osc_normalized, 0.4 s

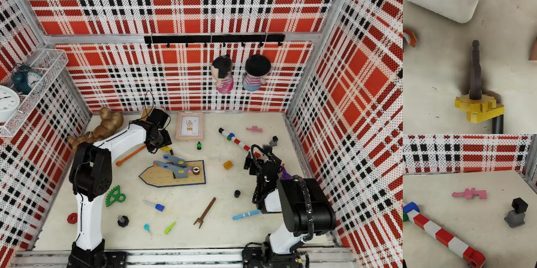R 379 -322 116, 97 -13 -22, -13 -99 2, 94. L 475 125 79, 41 0 -91, 31 -94 14, 59. Camera -133 -64 879, 64 0 -77, -1 -100 -1

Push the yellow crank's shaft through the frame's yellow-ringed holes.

[0.000, 0.000, 0.000, 0.000, 0.000, 0.000, -1.00, 0.029, -0.021, -0.076, 0.005, 0.000, -0.001, -0.24]
